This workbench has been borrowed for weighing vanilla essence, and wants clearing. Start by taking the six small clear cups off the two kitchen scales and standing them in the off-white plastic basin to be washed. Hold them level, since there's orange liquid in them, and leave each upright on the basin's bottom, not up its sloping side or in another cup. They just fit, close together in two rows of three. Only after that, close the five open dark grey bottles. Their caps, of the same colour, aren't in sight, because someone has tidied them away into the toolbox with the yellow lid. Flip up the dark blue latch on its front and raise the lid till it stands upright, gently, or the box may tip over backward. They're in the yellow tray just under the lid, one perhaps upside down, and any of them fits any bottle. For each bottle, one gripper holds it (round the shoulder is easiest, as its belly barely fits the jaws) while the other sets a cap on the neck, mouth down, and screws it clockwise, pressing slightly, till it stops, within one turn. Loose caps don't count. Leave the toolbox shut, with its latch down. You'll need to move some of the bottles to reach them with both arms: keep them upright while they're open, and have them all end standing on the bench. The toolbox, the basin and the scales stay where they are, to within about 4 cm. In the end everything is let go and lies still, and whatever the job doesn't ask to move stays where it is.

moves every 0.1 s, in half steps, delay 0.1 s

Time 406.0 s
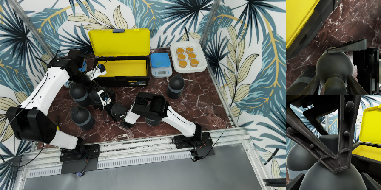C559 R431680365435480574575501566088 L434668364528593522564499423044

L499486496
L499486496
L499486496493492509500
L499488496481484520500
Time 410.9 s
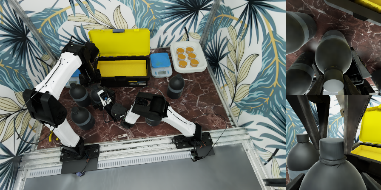C559 R431680365435480574575501566088 L432667363500600499597500526029

L498500502504664501500
L498500502504664501500
L498500502504664499500
L498500500504664499500
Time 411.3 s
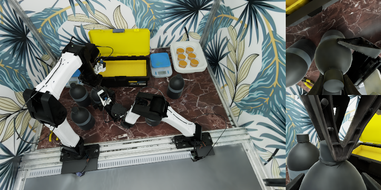C559 R431680365435480574575501566088 L433667363500600499582499443029

L498500500504666499500
L498500500504666499500
L500502500504668499500
R500502502500500500506 L504502501505622495500
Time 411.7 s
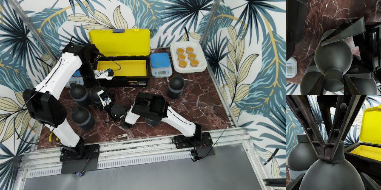C559 R431681365435481573574501567085 L432667362498600500520500402030

R501500504 L506500499503578494500
R503500504 L504502497503550494500
R501500504 L506500497503536494500
R501500504 L506502497503526494500
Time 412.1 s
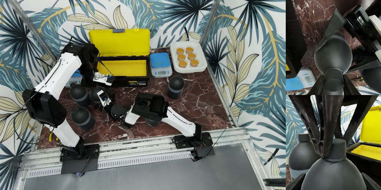C559 R431681364435481573575501567085 L432667362498600500495500400029

L506500497503520494500
L506500497503516494500
L506500497501514496500
L506500497500508498500
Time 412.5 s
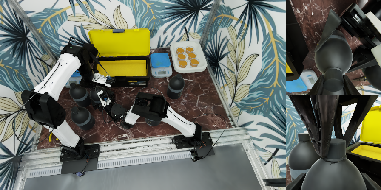C559 R431681364435481573575501567084 L432667362500600501488501401029

hold
hold
hold
R500498500500498500514 L502500498500500500519
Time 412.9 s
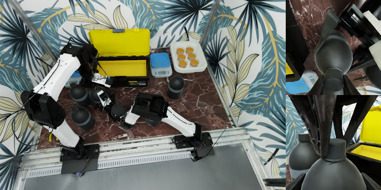C559 R431681364435480573575501567084 L432667362500600502486502401029

R500498500500498500506 L502500498500498500519
L500500498500494500512
L498496502500490498500
L497496504502490498500
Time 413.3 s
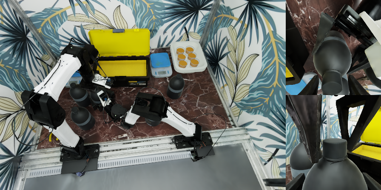C559 R431681364434480573574501567089 L432668361500600501482501402047

L499496504500490498500
L502496502502492500500
L500496502
L499466504508498497500
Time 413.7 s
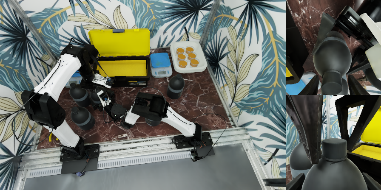C559 R431681364434480573574501567089 L433668361500600501485501401047

L499436504515500496500
L501426504517500496500
L500444498511454495500
L497476492501408492500
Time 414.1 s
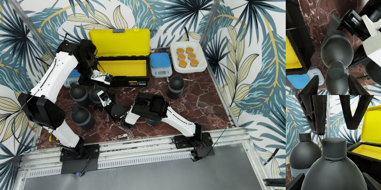C559 R431681364434481573574501567089 L433659363502600509490509401047

L497496492495370489500
R500496500 L498500498496350487500
R517460478 L512478516507380481500
R534426456 L524456533521414479500
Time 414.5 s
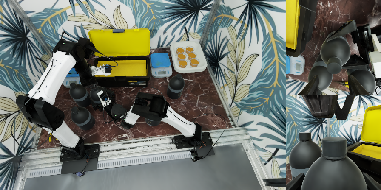C559 R431682364434481573574500567089 L433658363502600508543507410047

R549386446496504499500 L534434551533444476500
R554352444494506503500 L537424559539458477500
R550360454490508503500 L535430559541468477500
R549394464486510496500 L529436558539472481500
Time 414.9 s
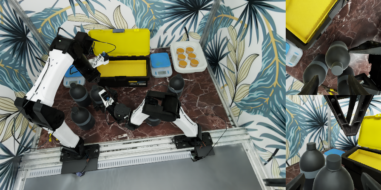C559 R438666357433483572573501568089 L436650368508597522570510429047

R542438473484512486500 L525444554535476482500
R551466480481512479500 L526446562536478485500
R562470486481512477500 L526450566538480485500
R570468491480510481500 L526452566538480487500
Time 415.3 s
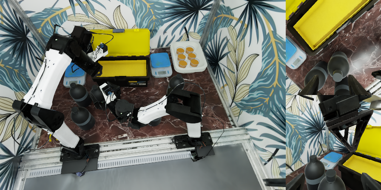C559 R446651352435490576576503565089 L440643373513593535578512439047

R578474502480510483500 L523452570540480485500
R582488509480510483500 L523452572540478485500
R586504517480510481500 L521454573542478485500
R588512524480510481500 L522462576540478487500
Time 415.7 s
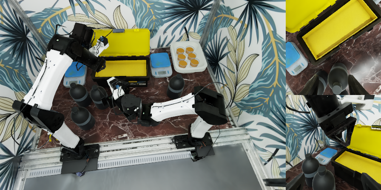C559 R459644352438501578578504562089 L444638381516585549585513449047

R591516532482512482500 L522468578540478487500
R589516530482508484500 L522468580540478487500
R585516525482506486500 L522470581542476487500
R586516523482504486500 L521470583542476485500
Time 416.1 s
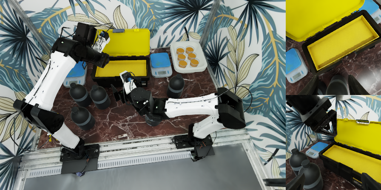C559 R475644358444512582583503556089 L448637389516578561590514458047

R582514521484504486500 L521468585544476486500
R582516521484502486500 L521466587544476484500
R582516521482502486500 L523466590544474484500
R580516519482502486500 L523468588544474486500
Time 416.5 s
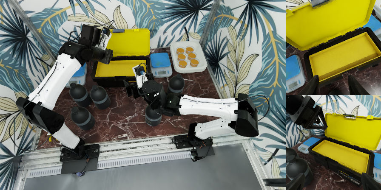C559 R489644363448521583585503553089 L451636397515567572594512469047

R579516516482502486500 L525474590542474485500
R579514516482500486500 L524486592540474485500
R578512518483500488500 L522492592538474487500
R578506518483500488500 L523490590538474487500
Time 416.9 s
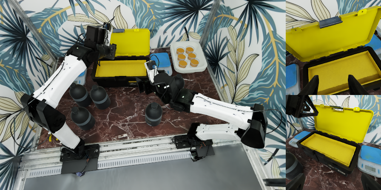C559 R503646368453531583587502549089 L455634406512555583597509480047

R573498516485498490500 L523484588540474485500
R565492513487496490500 L519482583538476485500
R542484505493494493500 L512484566532480488500
R532480502495492495500 L509486558530480490500
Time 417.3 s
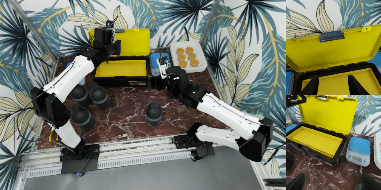C559 R517649372459541582590502544089 L459633416508543590599505489047

R526480501497492496500 L510486550527482491500
R528478506498494498500 L510492548525484493500
R526474505500496498500 L508498543521486495500
R518472502 L505500539517486496500
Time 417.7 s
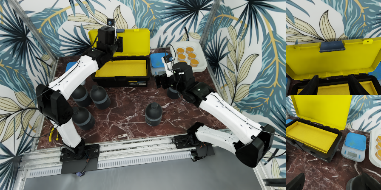C559 R522650373460546579590501544089 L460632420505535593600502494047

R512468502504494501500 L506500535517486496500
R512468502504496501500 L506496533517488496500
R512466504 L506492531517488496500
R511466506504496501500 L504492531517490496500
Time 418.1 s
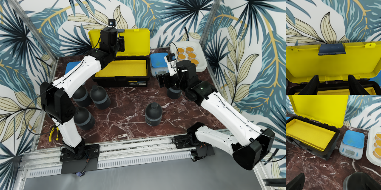C559 R525650374460548578589502545089 L461633422503533594600501497047

R511468506 L504490529517490496500
R506468503506496501500 L503490527515492496500
R498472502506496501500 L503492523512492498500
R496472499508496501500 L501494520510492497500
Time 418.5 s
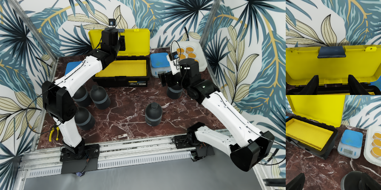C559 R527650374461550577590502545089 L461632424502530595600499498047

R496470501508498501500 L502494518510492499500
R496470501508498501500 L502494518510494499500
R496468501508498501500 L504492519510494499500
R497472504508500501500 L502494516508496499500
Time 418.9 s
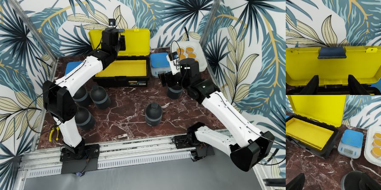C559 R527648374460549577589501545089 L461633425500529596600499500047

R500482502 L501490510508496499500
R500494502 L499484506506498499500
L500482502
L500490500
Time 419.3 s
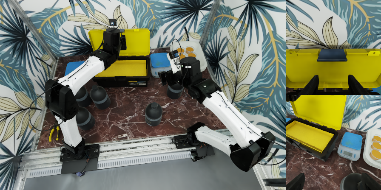C559 R527647375460548578589501546089 L461632426499526597600498502047

hold
L500506498
L500506498
L500506498
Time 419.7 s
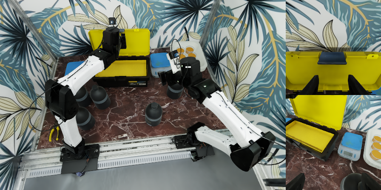C559 R527647374460548578589501546089 L461631426499525597600498502047

L500506498
L500506498
L500506498
L500506498
L500506498
L500506498
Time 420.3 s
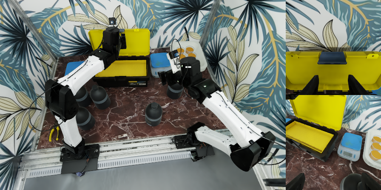C559 R527646375460547579589500545089 L461631426499525597600498502047

L500504498
hold
hold
L502502500500500500533
L502502500500500500533
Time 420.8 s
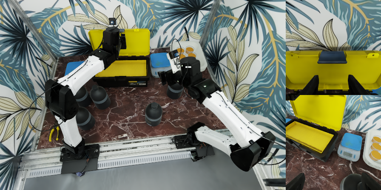C559 R527646375460547579589500545089 L461631426499526597600499502054

L502502500500500500517
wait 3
L495504522
L493506537
L492506549498502500500
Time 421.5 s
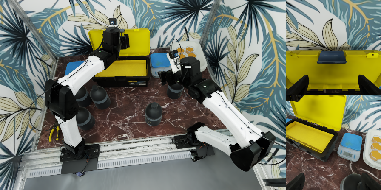C559 R527646375460547579589500545089 L462632427499526597600499501079

L490504549
L485498538
L488494529
L495492526
